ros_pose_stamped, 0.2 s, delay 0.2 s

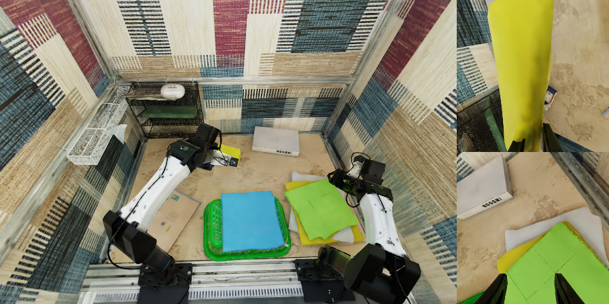R 303 -400 186, 69 0 -73, -38 -86 -35, 50. L 367 117 290, 62 -15 -77, -72 27 -64, 17. Camera -112 60 890, 63 -1 -77, -3 -100 -1
right_pose: {position: {x: 0.3031, y: -0.4002, z: 0.1855}, orientation: {x: -0.895, y: 0.249, z: -0.358, w: 0.098}}
right_gripper: {position: 0.0496}
left_pose: {position: {x: 0.3673, y: 0.1172, z: 0.2904}, orientation: {x: -0.545, y: 0.766, z: -0.257, w: 0.224}}
left_gripper: {position: 0.0175}

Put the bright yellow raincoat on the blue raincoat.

right_pose: {position: {x: 0.3032, y: -0.4005, z: 0.1856}, orientation: {x: -0.895, y: 0.249, z: -0.358, w: 0.097}}
right_gripper: {position: 0.0506}
left_pose: {position: {x: 0.3270, y: 0.0215, z: 0.3428}, orientation: {x: -0.638, y: 0.652, z: -0.286, w: 0.294}}
left_gripper: {position: 0.0000}
